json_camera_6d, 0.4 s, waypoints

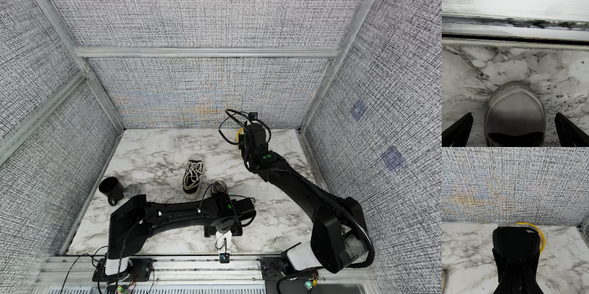R 122 -63 740, 4 -50 86, 100 -1 -5, 7. L 7 336 689, -1 64 77, -100 3 -3, 89. Camera 800, 0 -64 -77
{"right": {"position": [0.122, -0.063, 0.740], "rotation": [-0.036, -0.865, -0.500, 0.999, -0.014, -0.048], "gripper": 0.007}, "left": {"position": [0.007, 0.336, 0.689], "rotation": [0.045, 0.769, -0.637, -0.999, 0.031, -0.033], "gripper": 0.089}}

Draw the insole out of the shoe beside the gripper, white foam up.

{"right": {"position": [0.175, -0.087, 0.727], "rotation": [-0.010, -0.765, -0.644, 0.999, 0.013, -0.031], "gripper": 0.000}, "left": {"position": [-0.001, 0.318, 0.670], "rotation": [0.133, 0.761, -0.635, -0.991, 0.090, -0.100], "gripper": 0.089}}
